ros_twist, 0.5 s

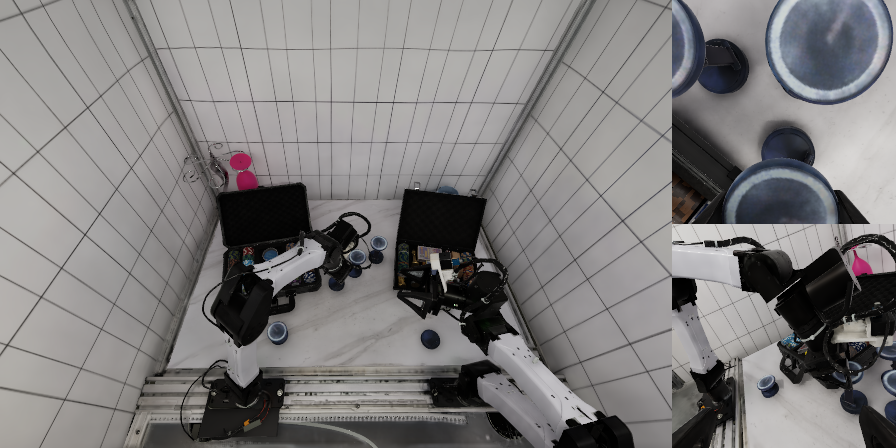R 204 -114 261, 30 96 -1, 90 -28 -34, 92. L 335 58 105, 28 -14 -95, -60 -80 -6, 61. Camera -122 66 892, 64 -1 -77, -1 -100 0

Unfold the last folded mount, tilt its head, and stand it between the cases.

right_twist: {linear: {x: -0.041, y: 0.041, z: 0.000}, angular: {x: 0.01, y: 0.00, z: 0.20}}
right_gripper: {position: 0.092}
left_twist: {linear: {x: -0.012, y: 0.008, z: 0.051}, angular: {x: 0.01, y: -0.01, z: 0.01}}
left_gripper: {position: 0.078}
